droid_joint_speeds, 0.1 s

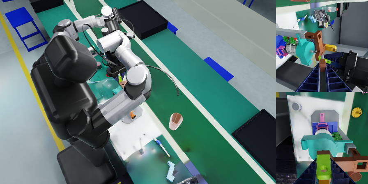R joints -118 -29 71 -93 -108 94 -90, 283 47 369, 0 0 -100, 100 6 0, 24. L joints -53 69 -30 -75 141 90 80, 372 153 416, -13 -90 -41, -5 -40 91, 12. Camera 26 -536 1228, 29 45 -84, 83 -55 0

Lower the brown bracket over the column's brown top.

[0.03, 0.01, 0.01, -0.04, 0.04, -0.04, 0.00, 0.92, -0.01, 0.01, -0.01, 0.00, 0.01, -0.01, 0.01, 1.00]
